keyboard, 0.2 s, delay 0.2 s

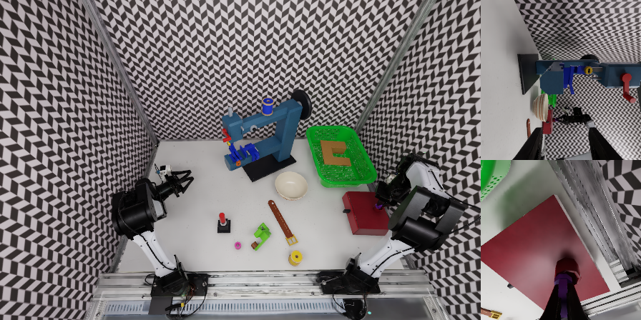R 552 767 384, 0 100 -2, 84 -1 -54, 7. L -230 730 503, 79 0 61, 0 -100 -1, 45. Camera 884, -1 78 63, 100 2 0

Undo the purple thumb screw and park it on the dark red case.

R> f1 z35
